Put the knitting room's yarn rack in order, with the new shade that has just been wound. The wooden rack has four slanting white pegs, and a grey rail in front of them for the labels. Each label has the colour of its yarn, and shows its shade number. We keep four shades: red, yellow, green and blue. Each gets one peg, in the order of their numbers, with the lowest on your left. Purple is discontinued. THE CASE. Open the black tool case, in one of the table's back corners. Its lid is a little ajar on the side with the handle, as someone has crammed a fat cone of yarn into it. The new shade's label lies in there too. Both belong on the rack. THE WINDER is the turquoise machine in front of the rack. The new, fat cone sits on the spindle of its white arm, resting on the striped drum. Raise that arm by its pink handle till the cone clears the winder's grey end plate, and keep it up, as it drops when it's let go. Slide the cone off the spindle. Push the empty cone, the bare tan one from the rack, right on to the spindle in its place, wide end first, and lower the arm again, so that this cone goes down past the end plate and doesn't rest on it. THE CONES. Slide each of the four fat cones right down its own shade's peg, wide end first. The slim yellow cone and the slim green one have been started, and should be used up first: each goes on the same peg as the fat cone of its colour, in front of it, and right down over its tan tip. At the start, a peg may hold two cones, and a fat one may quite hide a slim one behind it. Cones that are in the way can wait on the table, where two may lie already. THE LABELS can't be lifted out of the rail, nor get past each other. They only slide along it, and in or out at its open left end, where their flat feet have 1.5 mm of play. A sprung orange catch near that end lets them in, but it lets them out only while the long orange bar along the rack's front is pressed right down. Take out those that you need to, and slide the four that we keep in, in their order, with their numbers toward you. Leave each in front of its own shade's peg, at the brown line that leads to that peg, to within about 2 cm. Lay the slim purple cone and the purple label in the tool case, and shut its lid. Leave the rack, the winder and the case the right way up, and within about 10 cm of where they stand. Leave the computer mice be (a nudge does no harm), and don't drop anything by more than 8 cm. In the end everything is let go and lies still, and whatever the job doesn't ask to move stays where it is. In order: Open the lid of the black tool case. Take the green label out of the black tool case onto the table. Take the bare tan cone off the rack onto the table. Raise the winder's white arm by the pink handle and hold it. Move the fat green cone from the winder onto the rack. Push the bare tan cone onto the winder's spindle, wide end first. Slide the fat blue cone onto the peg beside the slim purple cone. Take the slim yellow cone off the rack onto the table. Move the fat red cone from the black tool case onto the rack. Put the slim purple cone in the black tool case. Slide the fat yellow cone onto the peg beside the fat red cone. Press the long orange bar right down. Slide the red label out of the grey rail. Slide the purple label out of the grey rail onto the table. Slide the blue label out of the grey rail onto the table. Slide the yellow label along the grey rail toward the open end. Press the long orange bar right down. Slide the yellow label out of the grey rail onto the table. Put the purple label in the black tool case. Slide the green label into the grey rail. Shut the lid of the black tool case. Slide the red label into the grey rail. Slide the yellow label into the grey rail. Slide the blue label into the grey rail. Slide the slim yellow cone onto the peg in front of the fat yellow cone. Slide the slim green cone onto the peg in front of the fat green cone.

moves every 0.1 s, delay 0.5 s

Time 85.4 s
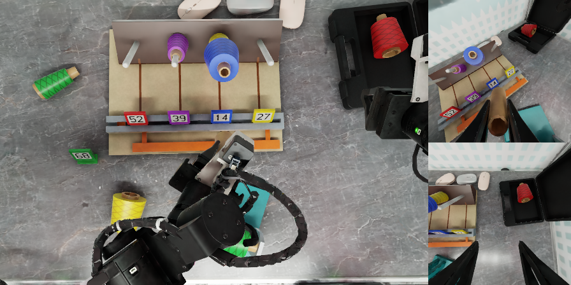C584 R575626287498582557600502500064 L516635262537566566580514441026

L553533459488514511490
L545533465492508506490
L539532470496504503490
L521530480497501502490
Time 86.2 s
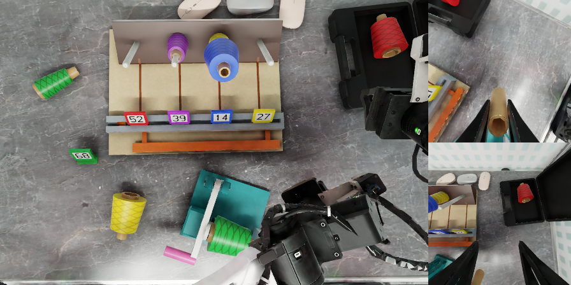C584 R575626287498582557600502501064 L559655242542586528549505413026

L498505498
L499501499
L498501499
L498500499
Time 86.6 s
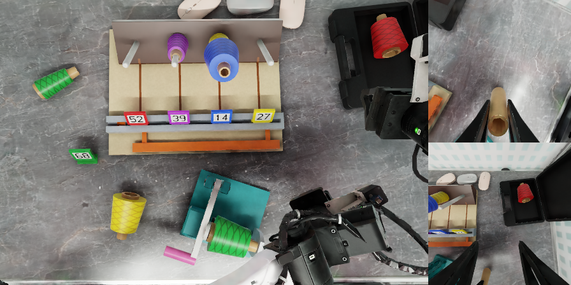C584 R575626287498582557600502501064 L562662239541587527548504412026

L498500498
L498500498
L498499499
L499498499
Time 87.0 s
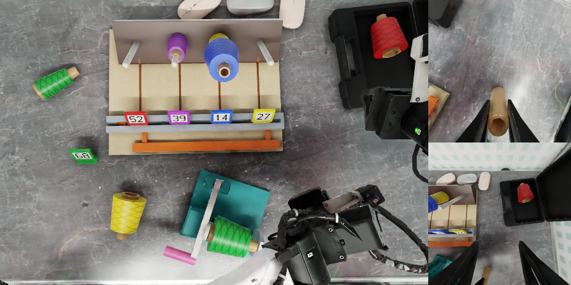C584 R575626287498582557600502501064 L562664239541587527548504412026

L499497499
L499497499
L499497499
L499497499
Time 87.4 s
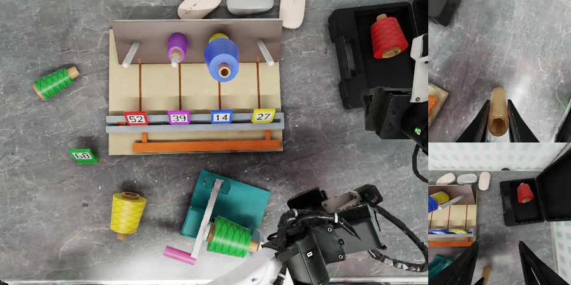C584 R575626287498582557600502501064 L562664239541587527548504413026

L499499499
L499500499
L500500499499500500540
L500500500499500500540
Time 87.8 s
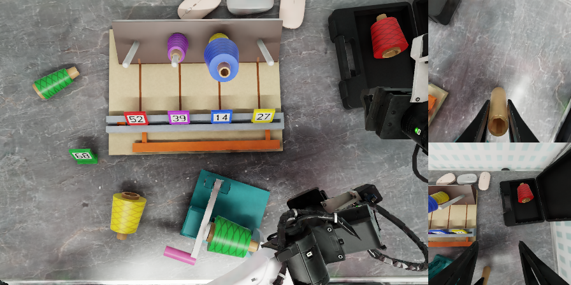C584 R575626287498582557600502501064 L562664239541587527549504413026

L500500500500500500533
hold
hold
hold
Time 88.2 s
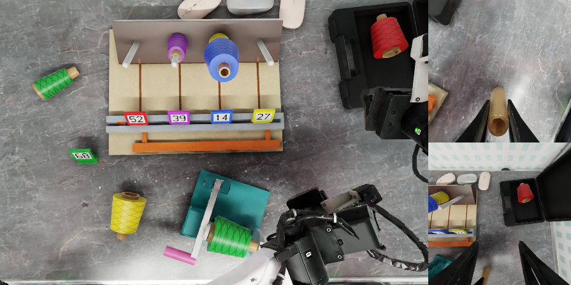C584 R575626287498582557600502501064 L562664239541587527549504413029

L501498500
L501498500
L501498500
L498495499500500500500
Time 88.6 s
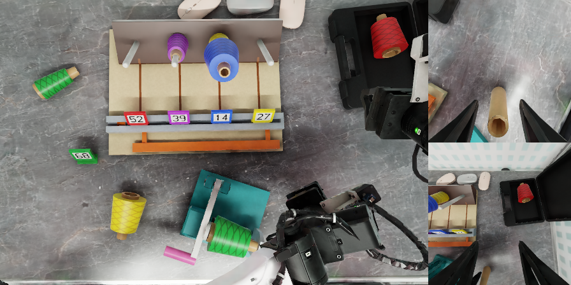C584 R575626287498582557600502501064 L561665239540588526549504413065

L496493498
L490484495499500501500
L484475491
L481464486498504501500
L479458482498508501500
L467459482495520499490
L452466483492531498490
L434470485492538495494
L427467493493539489500
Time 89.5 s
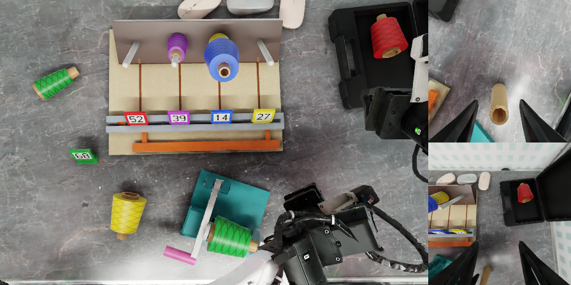C584 R575626287498582557600502501064 L558661238540588526549503413065

L423468491496539483500
L426469485500539477500
L427476480505539473500
L428482478509538469500
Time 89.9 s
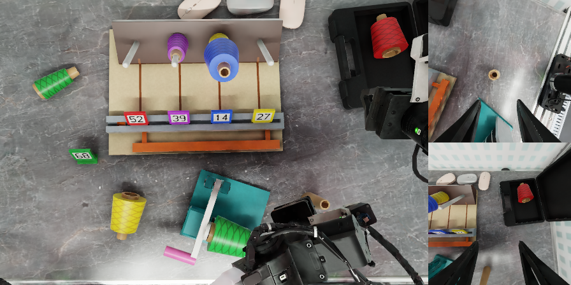C584 R575626287498582557600502501064 L545649232545588511530496405056

L429491476515535467500
L429497475520532464500
L435507473526527465500
L440513474530523466500
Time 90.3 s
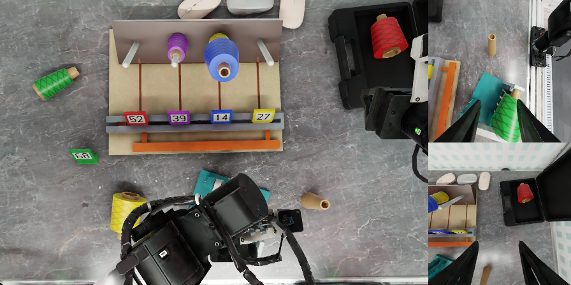C584 R575626287498582557600502501064 L515641231558581492501490400056

L457517478528517472500
L470517484525511478500
L492511490516508486500
L505506494508505491500
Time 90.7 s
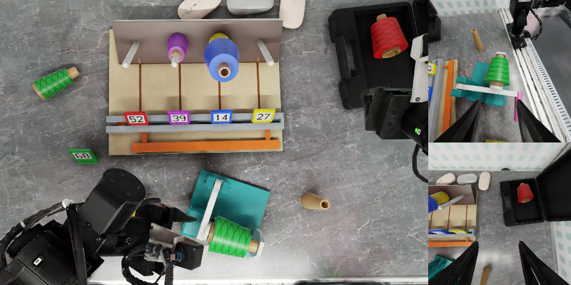C584 R575626287498582557600502501064 L487643224576564489478509403056

L511501495503504494500
L511502492500504496500
L507502492498503497500
L504501494497502498500
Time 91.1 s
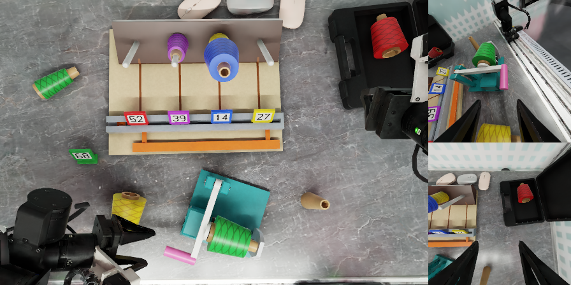C584 R575626287498582557600502501064 L473651218586551496475536410056

L502501496496501498500
L501501495496501499500
L501501494496501499500
L501502494496501499500
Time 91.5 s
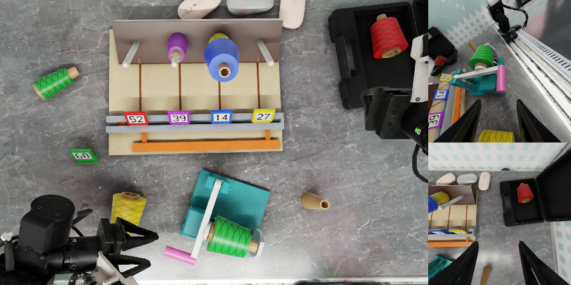C584 R575626287498582557600502501064 L476652218587548496473542414056

L501501494496501499500
L501500496497501499500
L501499497
hold
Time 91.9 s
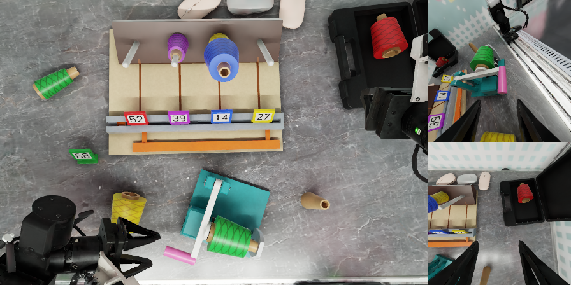C584 R575626287498582557600502501064 L476652218588548496473543414056

hold
hold
hold
hold
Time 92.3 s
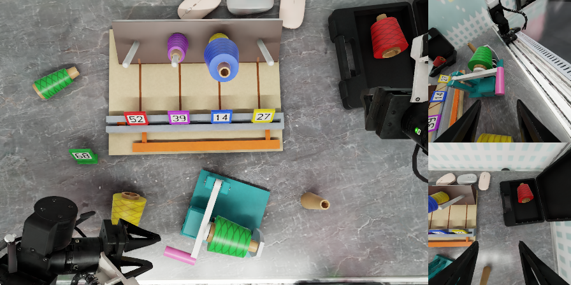C584 R575626287498582557600502501064 L477652217588547495473541413056

L502501502
L504501504501499500500
L509503504
L514503505503498499500
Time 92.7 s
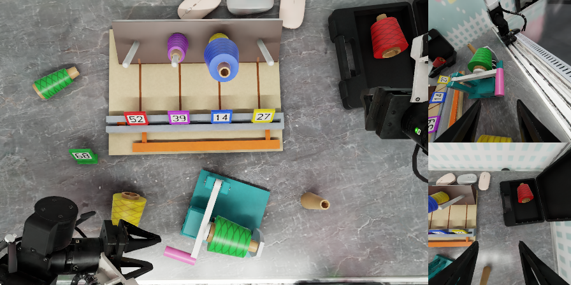C584 R575626287498582557600502501064 L477652217588547494473540413056

L517506505503498499500
L518507507503496500500
L517507508504496500500
L517507509504496500500
L512506508504496501500
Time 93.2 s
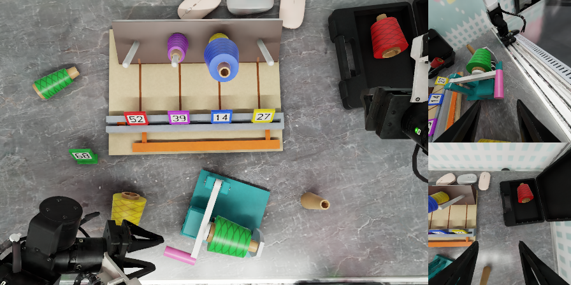C584 R575626287498582557600502501064 L479653215589546491471539412056

L509506507503497501500
L505502508504496501500
L503502509504496501500
L501501509504496501500
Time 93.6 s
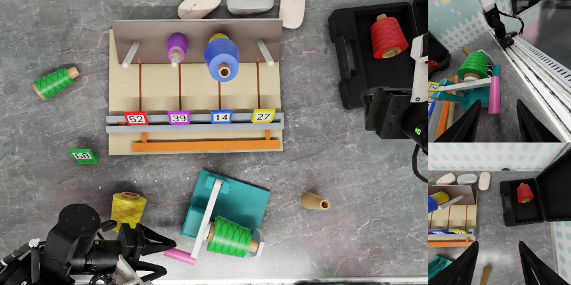C584 R575626287498582557600502501064 L484656213588545489470538412056

L501500509504497501500
L501500508504497501494
L501500508504497501494
L501500507503498500488
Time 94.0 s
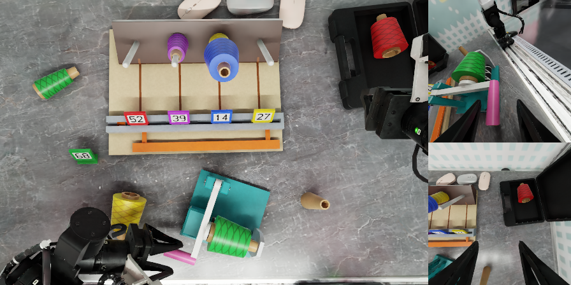C584 R575626287498582557600502501064 L486657213588546489470537412056

L501499505502499500488
L500499504502499500488
L500499502501499500488
L500499502501500500488
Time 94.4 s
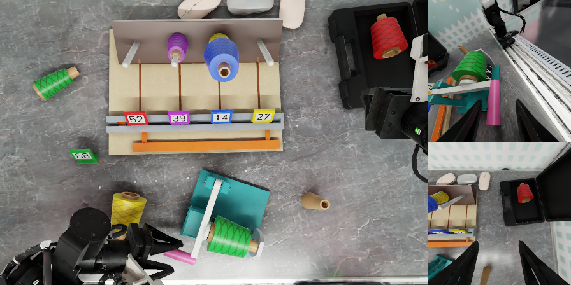C584 R575626287498582557600502501064 L486657214588547491471538412051

L500498501500500499488
L500498501500500499488
L501498500500501499488
L500499499500501500489
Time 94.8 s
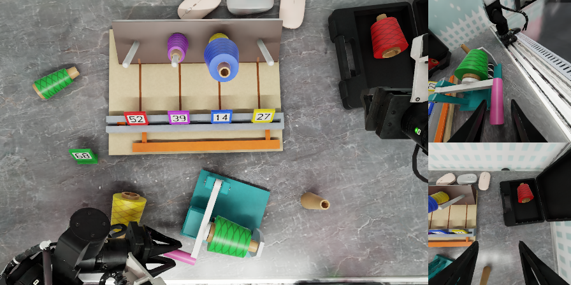C584 R575626287498582557600502501064 L486658215588547493472539412033

L500499499500501500494
L500499499500501500494
R495501493500498499500 L499498497497501501494
R491502487501496499500 L498498495494501502504
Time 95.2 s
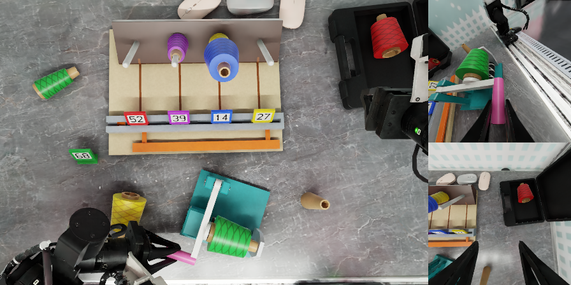C584 R575626287498582557600502501064 L486658215588547493472540413019

R479502468501490498525 L498494494490501504500
R466500455503484497525 L497491493487501505500
R457498442504477496513 L497488493485501506500
R455496436505473495500 L497486493483501506500
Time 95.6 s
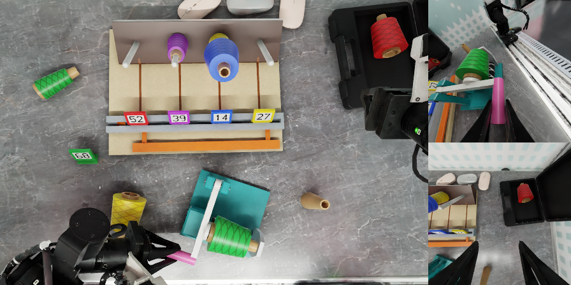C584 R575626287498582557600502501064 L486657215588547493472539412019

R455497434505469495500 L497484494482501507500
R455500431504466494500 L498482494482501507500
R456503430504463493500 L498482495481501507500
R456504430505461493500 L498482496481501507500
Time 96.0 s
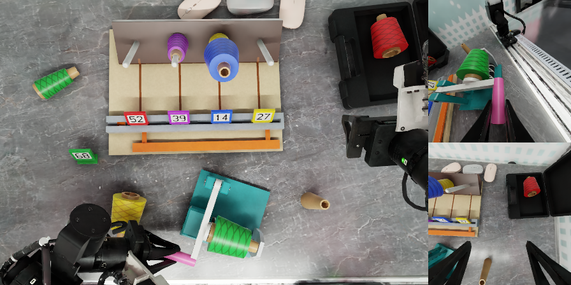C584 R567628272493582557599499513088 L486654215587549489471531410019

R454505432507457493500 L499481497481501507500
R453505434509455494500 L499481498481501506500
R453508445510455495500 L499481499481501506500
R454509455511457496500 L500481499481501506500
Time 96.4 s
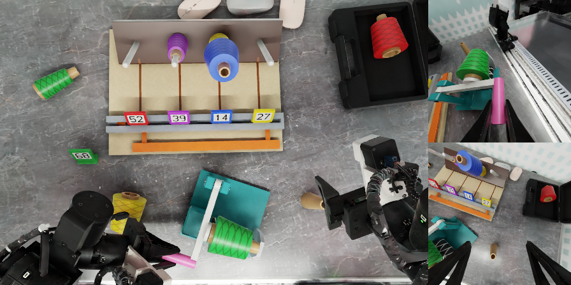C584 R555625253479576561592493540088 L487649216584551483470518406019

R462516477509466497500 L500481500481501506500
R466516493509474499500 L500481501481501506500
R476514503505485500500 L501481502482501506500
R482511505502492500500 L501481503482501506500
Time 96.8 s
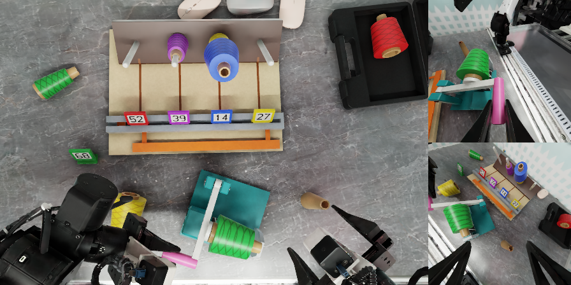C584 R538624228451569554559481578088 L487642218581552473469498405019

R487505505501496500500 L502483504484500505500
R491502502500497500500 L503484506486500504500
R493500501500497501500 L503489506490500503500
R495500500 L503492506493500502500
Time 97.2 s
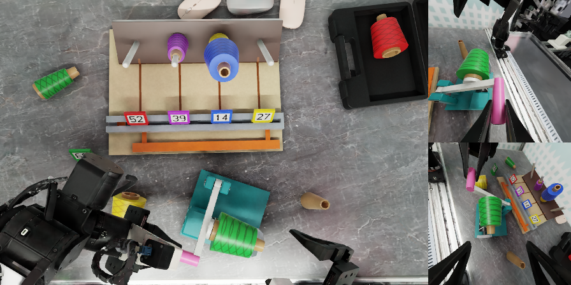C584 R529631222440568542534474590088 L488636221578551464470480407019

R495500500 L502495504496500500500
R495501499 L502497502
R496501500 L501498501
R498501500 L501498501
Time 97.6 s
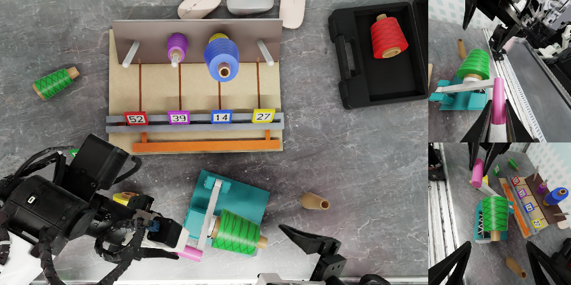C584 R527633223439568542532473591088 L490631224575550457471466410019

L501498501
L502498501
L502498501
L502498501
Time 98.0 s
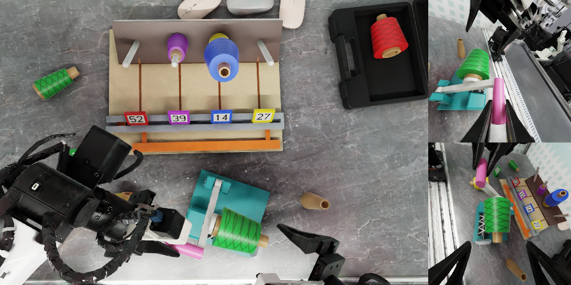C584 R526633223439568541531473591088 L490630225575549456471464411019

L501499501
hold
hold
R496500503501500500500
